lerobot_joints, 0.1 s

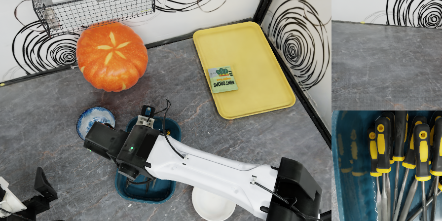R joints 48 122 104 -59 16 78, 346 13 109, 34 -1 -94, -50 -85 -17, 21. L joints -2 89 12 63 -5 -4, 366 305 119, 97 5 -23, 6 -100 5, 88. Camera 148 -3 754, 41 -13 -90, -31 -95 0
{"right_j1.pos": 47.9, "right_j2.pos": 122.5, "right_j3.pos": 104.4, "right_j4.pos": -58.6, "right_j5.pos": 15.5, "right_j6.pos": 78.0, "right_grip.pos": 23, "left_j1.pos": -1.9, "left_j2.pos": 88.9, "left_j3.pos": 11.8, "left_j4.pos": 63.5, "left_j5.pos": -4.9, "left_j6.pos": -4.0, "left_grip.pos": 100}

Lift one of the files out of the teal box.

{"right_j1.pos": 47.5, "right_j2.pos": 123.2, "right_j3.pos": 101.7, "right_j4.pos": -54.2, "right_j5.pos": 15.3, "right_j6.pos": 77.2, "right_grip.pos": 29, "left_j1.pos": -1.9, "left_j2.pos": 88.9, "left_j3.pos": 11.8, "left_j4.pos": 63.5, "left_j5.pos": -4.9, "left_j6.pos": -4.0, "left_grip.pos": 100}
